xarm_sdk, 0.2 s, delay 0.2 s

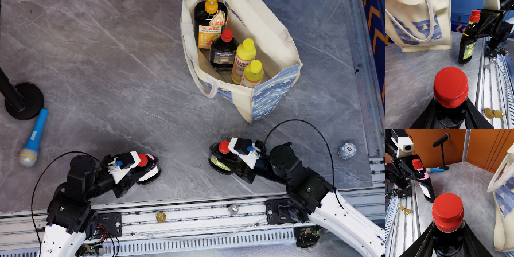R 150 -96 159, 46 81 -36, 87 -50 -2, 40. L 138 131 142, 37 -83 -42, -91 -41 0, 40. Camera -112 13 1376, 27 -2 -96, -8 -100 0
right.set_servo_cartesian([150.5, -95.7, 159.2, -177.2, -68.6, 57.8])
right.set_gripper_position(374)
left.set_servo_cartesian([138.3, 130.6, 141.8, 179.4, -65.3, -65.0])
left.set_gripper_position(377)

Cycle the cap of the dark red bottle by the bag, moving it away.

right.set_servo_cartesian([213.2, -103.8, 158.5, -178.8, -71.2, 44.3])
right.set_gripper_position(0)
left.set_servo_cartesian([127.9, 127.0, 140.1, 179.9, -67.4, -69.2])
left.set_gripper_position(0)
